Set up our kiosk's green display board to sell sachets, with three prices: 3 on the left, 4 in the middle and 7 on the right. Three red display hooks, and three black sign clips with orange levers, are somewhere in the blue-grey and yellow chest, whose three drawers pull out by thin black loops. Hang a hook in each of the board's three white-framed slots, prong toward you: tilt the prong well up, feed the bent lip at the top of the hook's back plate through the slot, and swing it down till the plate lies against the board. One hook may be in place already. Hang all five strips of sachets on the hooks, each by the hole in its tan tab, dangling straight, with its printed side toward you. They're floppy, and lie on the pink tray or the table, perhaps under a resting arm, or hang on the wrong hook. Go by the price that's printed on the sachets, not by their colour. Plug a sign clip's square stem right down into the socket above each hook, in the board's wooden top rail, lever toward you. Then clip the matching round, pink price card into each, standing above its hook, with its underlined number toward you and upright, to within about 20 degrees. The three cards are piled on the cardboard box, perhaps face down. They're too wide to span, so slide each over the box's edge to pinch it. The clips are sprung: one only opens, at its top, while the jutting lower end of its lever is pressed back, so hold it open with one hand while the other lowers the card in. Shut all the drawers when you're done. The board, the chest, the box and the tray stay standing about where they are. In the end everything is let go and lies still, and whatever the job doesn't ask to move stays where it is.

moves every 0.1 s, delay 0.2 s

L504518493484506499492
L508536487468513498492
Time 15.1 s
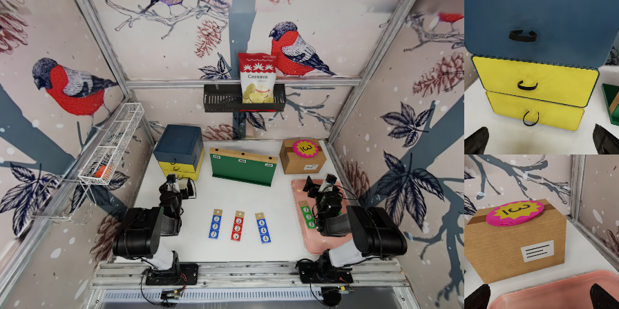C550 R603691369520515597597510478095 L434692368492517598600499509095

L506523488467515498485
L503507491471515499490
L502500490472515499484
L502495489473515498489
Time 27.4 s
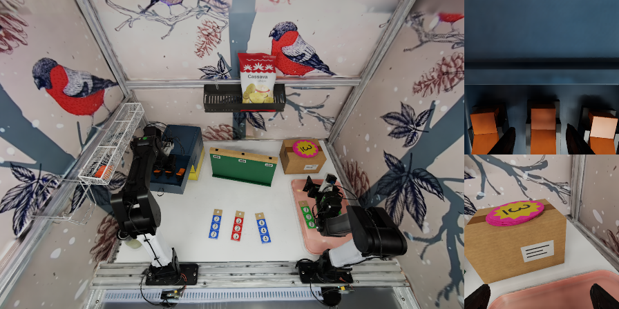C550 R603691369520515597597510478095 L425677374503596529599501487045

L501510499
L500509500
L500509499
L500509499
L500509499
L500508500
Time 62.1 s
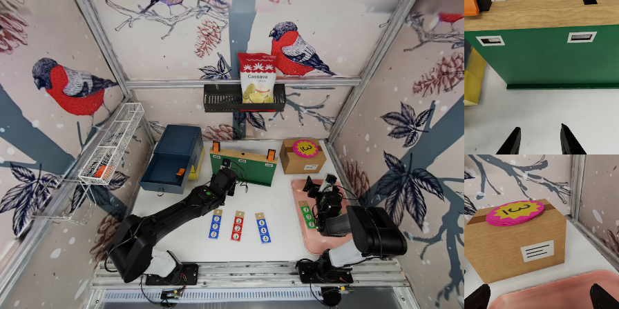C550 R603691368520515597597510478095 L489679360513565575598504480035

L452453477476518486500
L451453479479517487500
L452458484481516490500
L452465487481514492500
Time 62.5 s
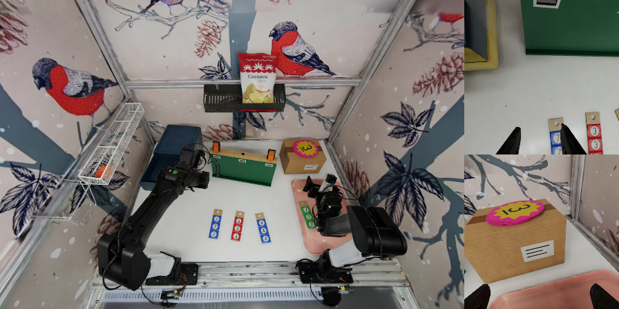C550 R603691368520515597597510478095 L465671355523585547597486478035

L452466500488511494500
L451464513495509496500
L462476529506505499500
L473489540514502501500
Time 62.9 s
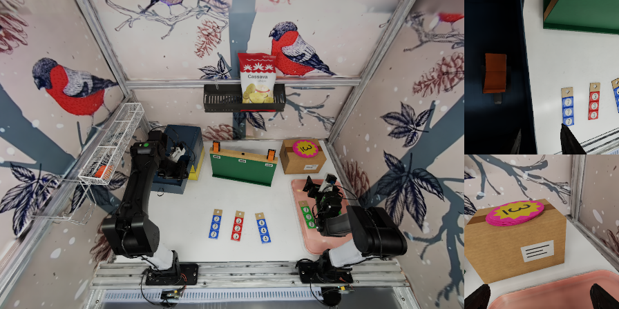C550 R603691368520515597597510478095 L444664356529593523595475480035

L493504527513502500500
L504509519511502499500
L506502517511502499500
L504489518514501500500
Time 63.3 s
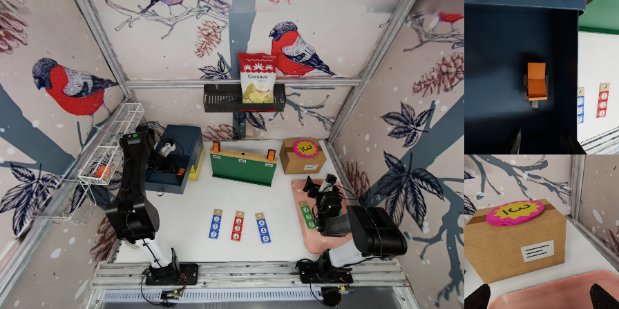C550 R603691368520515597597510478095 L435667361529594519595474482035

L502479521517501500500
L502478520516501500500
L502478518515501500500
L503478517515501500500
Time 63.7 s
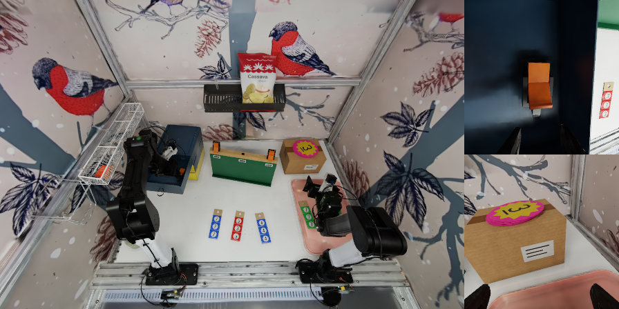C550 R603691368520515597597510478095 L436671361530594517595473482035

L503479515514501500500
L502480513512501500500
L501485509509500500500
L500492506505500500500
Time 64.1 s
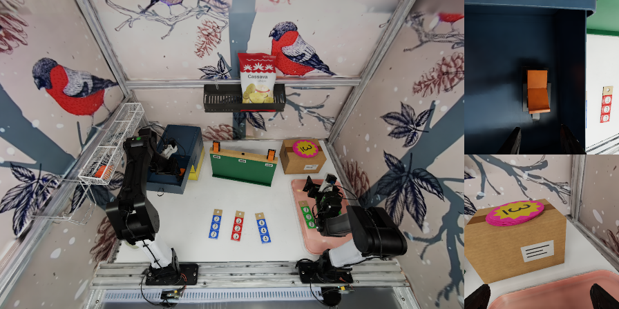C550 R603691368520515597597510478095 L436669363530593523595474480035

L500498504
hold
hold
hold
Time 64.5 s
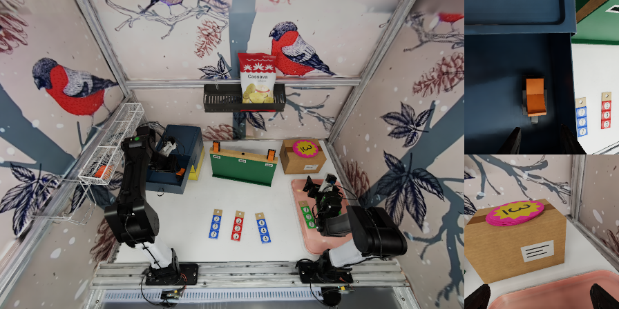C550 R603691368520515597597510478095 L437666365530591529594476478035

hold
L499505505501500501500
L499510510503499501500
L500516510
L501521507
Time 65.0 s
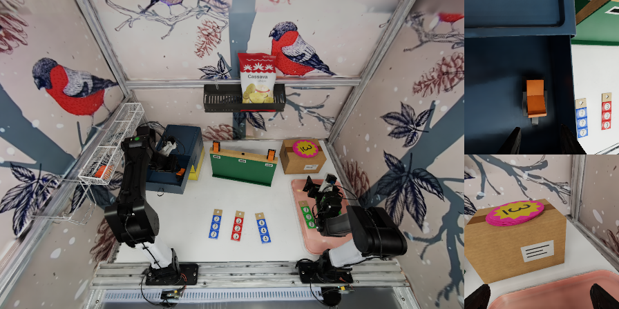C550 R603691368520515597597510478095 L437666366530590531594476477035

L501518504
L501514501
L500513498499500501500
L500514495497500500500
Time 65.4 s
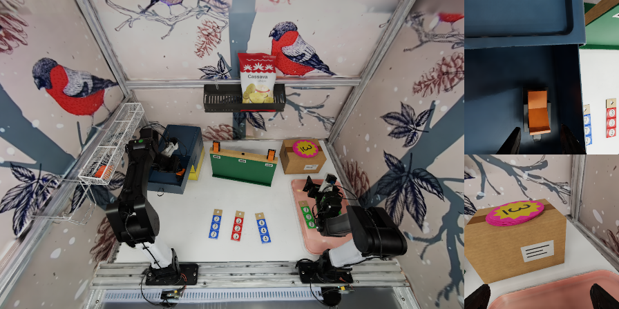C550 R603691368520515597597510478095 L437670368530590532594476477035

L501513494497500500500
L501513494497500500500
L502514493496500500500
L501510494497500500500
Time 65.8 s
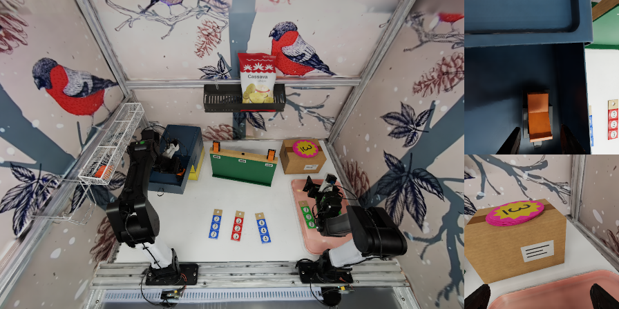C550 R603691368520515597597510478095 L438673368530590531594476477035

L500508495
L500507495
L500507495
L500507495
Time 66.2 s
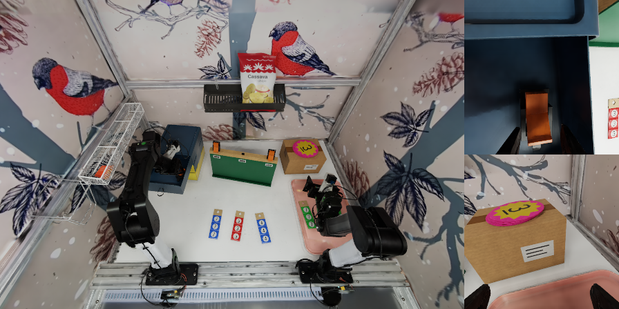C550 R603691368520515597597510478095 L438674367531590530594475477035

L500507495
L500505495
L499502497
hold
hold
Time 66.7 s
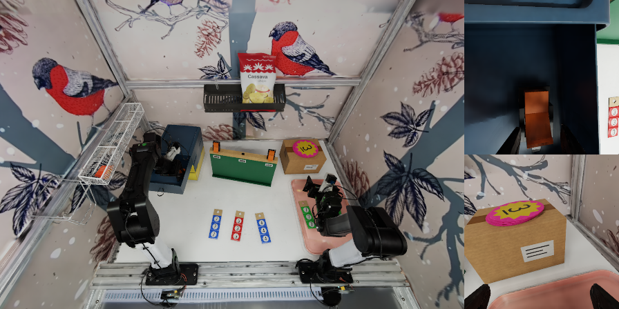C550 R603691368520515597597510478095 L438676366531591528594475478035

hold
hold
hold
L499501500500500501480
L499501500500500501480
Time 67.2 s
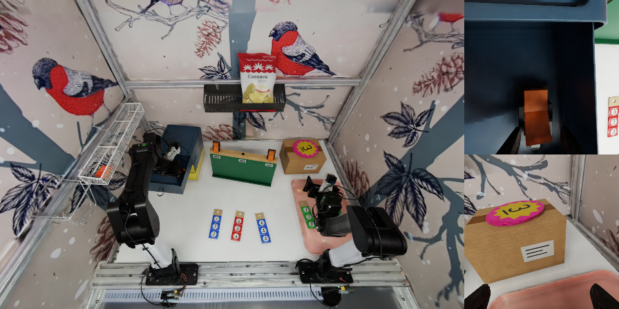C550 R603691368520515597597510478095 L438676366531591528594475478035

L499500500500500501488
L500500500500500500492
L500500500500500500492
L500500500500500500492
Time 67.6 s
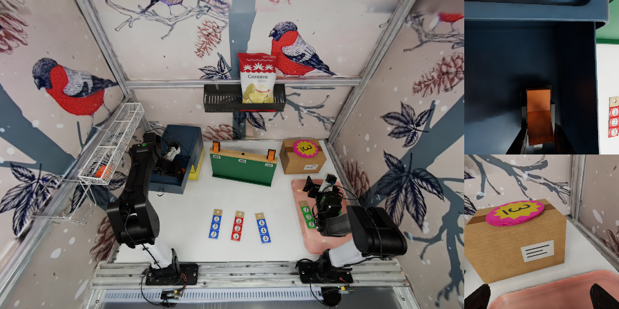C550 R603691368520515597597510478095 L438676366530591529594475478024

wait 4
L499488486494500499490
L499476471488501498490
L497460472489500498490
L495451477491499498490
L495454492496494499490
L498460505499490500490
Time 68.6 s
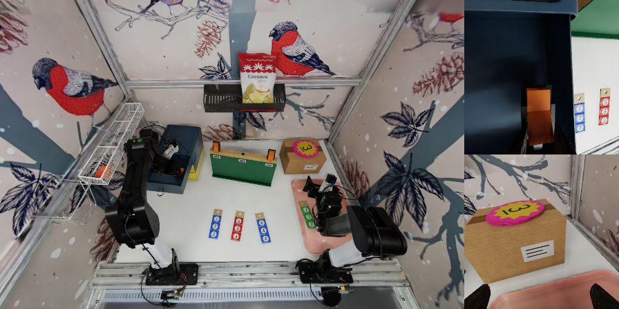C550 R603691368520515597597510478095 L438666362530592526594474479024

L523477510501484499490
L546488513503480499490
L569500509505484497490
L574498510510486496490
